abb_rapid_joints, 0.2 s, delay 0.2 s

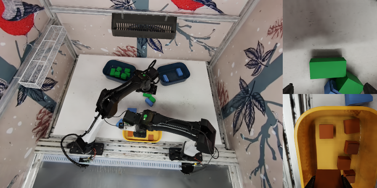R joints 73 90 73 -63 1 -18, 102 -6 125, 7 15 -99, 100 -1 7, 31. L joints -43 137 127 -64 -2 -33, 397 -51 73, 22 -14 -97, -16 -98 10, 87. Camera -121 -16 978, 48 1 -88, 6 -100 2
T_ROB_R: MoveAbsJ [73.1,90.1,73.0,-62.9,1.3,-17.7], vmax, fine, tool0;
T_ROB_R: g_MoveTo 30.5;
T_ROB_L: MoveAbsJ [-42.7,137.5,127.1,-63.9,-2.3,-33.5], vmax, fine, tool0;
T_ROB_L: g_MoveTo 87.3;

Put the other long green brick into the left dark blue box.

T_ROB_R: MoveAbsJ [73.0,90.8,70.3,-59.9,1.3,-18.0], vmax, fine, tool0;
T_ROB_R: g_MoveTo 0.0;
T_ROB_L: MoveAbsJ [-42.1,139.2,127.7,-62.2,-2.2,-32.5], vmax, fine, tool0;
T_ROB_L: g_MoveTo 88.2;
